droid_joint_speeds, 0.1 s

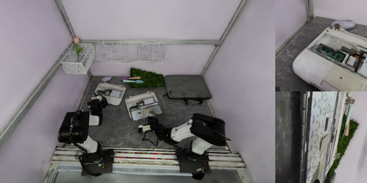R joints 67 93 21 41 40 -73, 239 -43 66, 85 32 -41, 36 21 91, 4. L joints -2 89 22 49 -14 -6, 391 357 108, 91 27 -32, 29 -96 2, 91. Camera -139 49 858, 63 -1 -78, -2 -100 0

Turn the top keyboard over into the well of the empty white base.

[-0.01, 0.86, -0.11, 0.76, -0.08, -0.07, 0.60, 0.00, 0.00, 0.00, 0.00, 0.00, 0.00, 0.00]
